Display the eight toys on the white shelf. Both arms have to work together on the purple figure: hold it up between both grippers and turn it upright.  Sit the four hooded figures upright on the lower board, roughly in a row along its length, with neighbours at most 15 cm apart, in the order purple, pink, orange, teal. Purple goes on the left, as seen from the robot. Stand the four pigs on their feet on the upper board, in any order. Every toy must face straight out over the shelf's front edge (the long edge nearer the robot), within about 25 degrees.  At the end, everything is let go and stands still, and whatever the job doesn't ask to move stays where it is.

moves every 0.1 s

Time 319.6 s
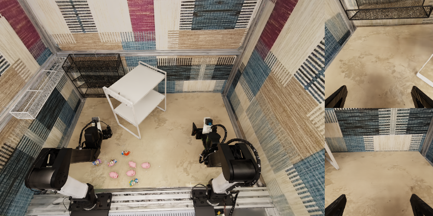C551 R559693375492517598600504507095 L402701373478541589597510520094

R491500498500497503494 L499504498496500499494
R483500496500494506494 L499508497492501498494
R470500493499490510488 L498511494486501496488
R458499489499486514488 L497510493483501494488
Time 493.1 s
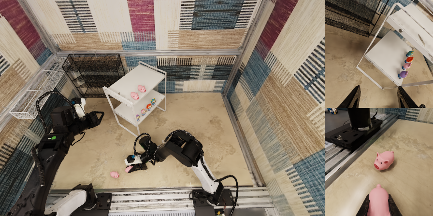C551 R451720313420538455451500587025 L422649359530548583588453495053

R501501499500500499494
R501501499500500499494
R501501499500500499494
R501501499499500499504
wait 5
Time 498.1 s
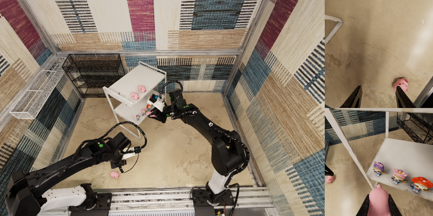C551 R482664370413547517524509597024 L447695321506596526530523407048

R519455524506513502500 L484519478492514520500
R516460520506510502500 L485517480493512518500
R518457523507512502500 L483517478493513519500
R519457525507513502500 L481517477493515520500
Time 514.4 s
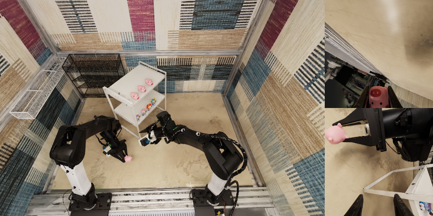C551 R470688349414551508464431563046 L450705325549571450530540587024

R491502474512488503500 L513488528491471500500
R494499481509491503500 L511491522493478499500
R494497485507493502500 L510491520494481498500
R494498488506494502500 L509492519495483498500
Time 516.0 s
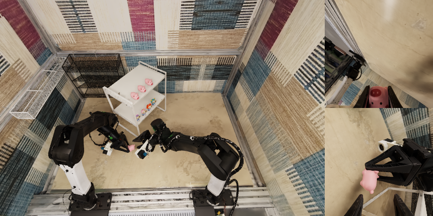C551 R463690339412547500458421544046 L453699336564567462495553584024

R503507498 L504498507502497497500
R503506498 L503498506502497497500
R502505499 L502498504
R501503499 L501499502
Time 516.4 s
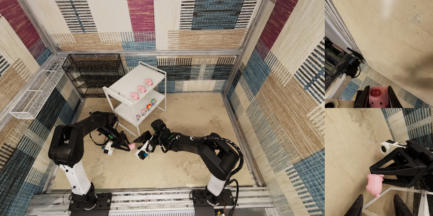C551 R463692339412548500458421545046 L454699337567566465494552585024

R501502500
hold
L500500498
L499500498
L499500498
L499500498
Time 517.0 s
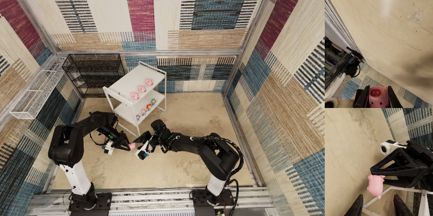C551 R463692339412548501458421545046 L454699338567565465494552585024

L500500498
hold
hold
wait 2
R497504501498497503500
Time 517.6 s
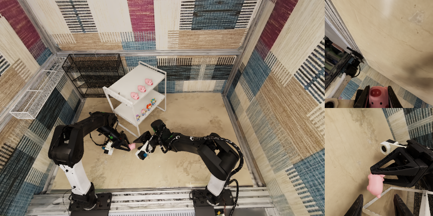C551 R463692339412548501457422545046 L454699337567565465493552585024

R493507502497495506500
R489509501496493507500
R486504501497493509500
R486495502499494510500
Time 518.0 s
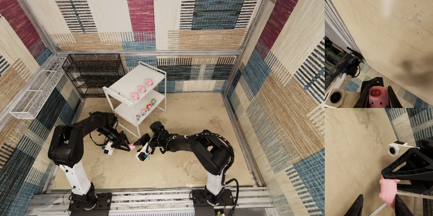C551 R461699338412547494456423547046 L454699337567565465493552585024

R486491503500495510500
R489490503500496508500
R489490503500497507500
R488491503500497506500
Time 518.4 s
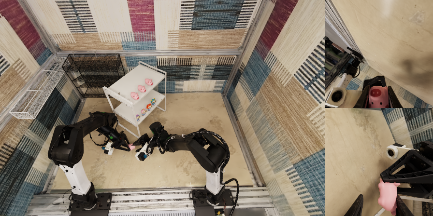C551 R460700338410543492458422546046 L454699337567565465493552585024

R486492502500498505500
R488491503500498505500
R490490503500499504500
R491490502500498504500
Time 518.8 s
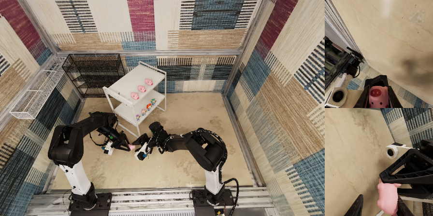C551 R459700339410542492459422546046 L454699337567565465493552585024

R492489501500498504494
R492490501501498504494
R493490501500498504488
R494492500500498503488
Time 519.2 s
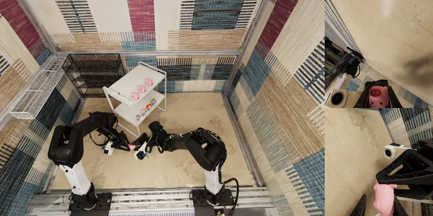C551 R457699339409541492460421546033 L454699337567565465493552585024

R495493499500498502488
R497496499500499501488
R499498499500499501488
R499498499500500501488
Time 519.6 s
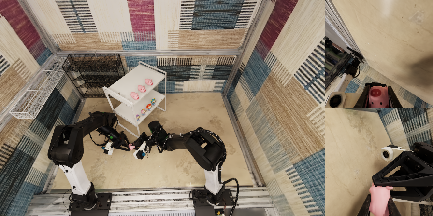C551 R457698339409540491461420546023 L454699337567565465493552585024

R499498499500500501488
R499499499500500501494
R500499500500500500494
R500499500500500500494
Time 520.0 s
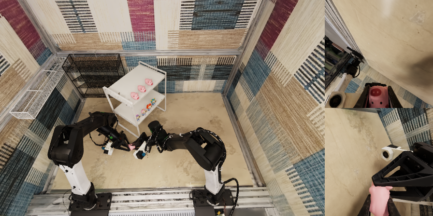C551 R457698339409540491461420546022 L454699337567565465493552585024

R500499499500500500504
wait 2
L500500501500501500520
L500500501500501500520
L500500501500501500514
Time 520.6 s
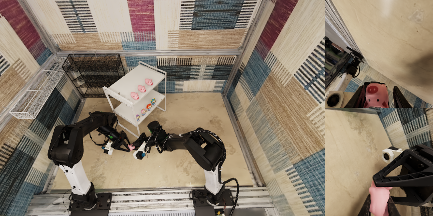C551 R456698338409539490460421546022 L454699338568565466493552585041

R501499503
R502499503 L499501499
R502500503 L499501498
R508492509498503500500 L495498500
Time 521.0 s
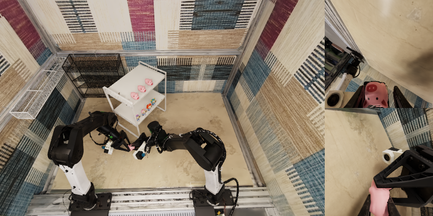C551 R456698338409539490460421546022 L454698338568565466494551586041

R515484514495506500500 L491494502
R521474519491509501500 L489492503
R527465523489512501500 L488493503
R526466520488511501500 L489496500497500502500
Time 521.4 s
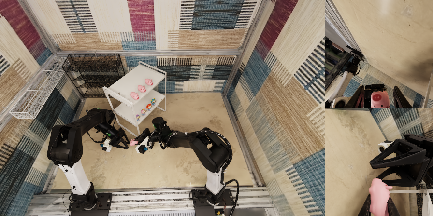C551 R461691345407537496467423554022 L452695340568565467494549587041

R526470518486511500500 L489496498496500502500
R527473518484512500500 L488496498497501502500
R526473519484512500500 L488495499497501502500
R526469521484513501500 L488495498
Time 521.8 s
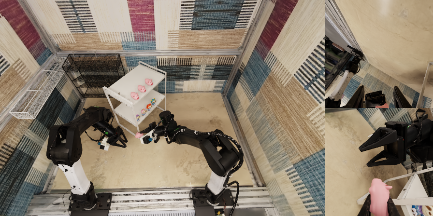C551 R469683351407536503475430567022 L449693341568566467494549587041

R525467522484513502500 L489495496499501502500
R524470521484512502500 L489496495499501503500
R524470522484512502500 L490496492502502503500
R524470523484513503500 L490494490504503504500
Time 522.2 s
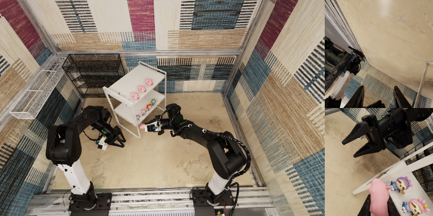C551 R476674360406534510487439578022 L447692341567567467494549587041

R523471521485512503500 L491492489506503504500
R523470522485513503500 L491493485507503505500
R523469524485513504500 L491496481508503506500
R522470524485513504500 L492500482508503506500
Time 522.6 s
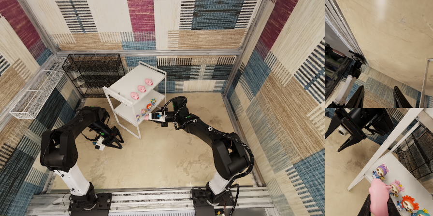C551 R483666368407532519500449586022 L445689337563571470495542591041

R523469524485513504500 L492501484511503506500
R523469524485513504500 L492502485513503506500
R522470522486513504500 L492503485513503507500
R523471523485513504500 L491502485514503507500
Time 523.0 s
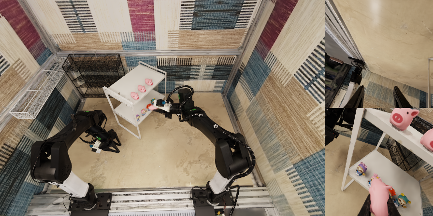C551 R489656377408530527513459590022 L443688332559577478495531595041

R524472524483514505500 L490502486515504507500
R523475523484513504500 L490503487514503507500
R522478526483514505500 L490503487515503507500
R522483528482515505500 L490504487516504508500
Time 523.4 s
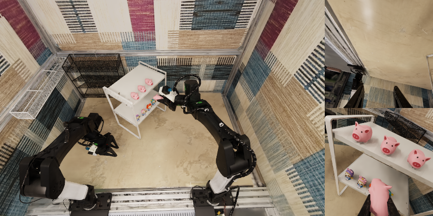C551 R495644384410527535527470592022 L440687327555583487496518598042

R518490527483514504500 L491504489514503507500
R519492531482516504500 L490504489515504507500
R520491533482517504500 L490506490515503508500
R518493531484516504500 L491507491513503507500
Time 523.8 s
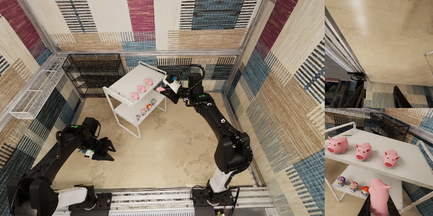C551 R499638392413526542539483591022 L438686321549587497498505600042

R517494530486515504500 L491506493513503507500
R514498527487514503500 L491506496512503506500
R512499527488513503500 L492506496512503506500
R511501523490512502500 L494505498511503505500
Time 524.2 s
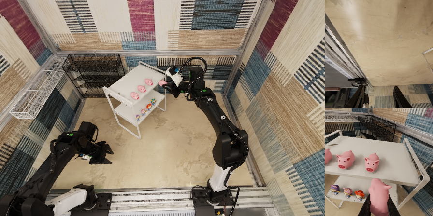C551 R502634399416526548548494587021 L436686318545589504500495600042

R508502520492510501500 L495505500510502504500
R505503518494508500500 L495506501508502504500
R503503517495507500500 L495506501507502504500
R502504516495507500500 L496506502507502504500
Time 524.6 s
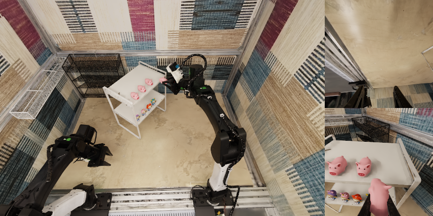C551 R502633403418526551552499585021 L435686316543590508502490599042

R502504515496507499500 L496506502507502503500
R502503516496506499500 L496505502507501503500
R502503514497506499500 L496505503507501503500
R502505510497505499500 L497505505506501503500
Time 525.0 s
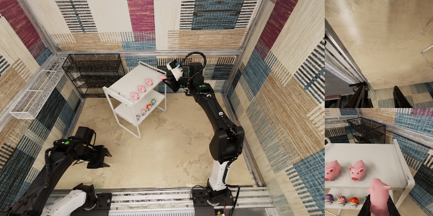C551 R502632406419527553555501584021 L434686315542590511503487599042

R502507507497504499500 L498505506505501502500
R502506506498503499500 L499505506504501502500
R501507506498503498500 L499505506504501502500
R501506506498503498500 L499505506504501502500
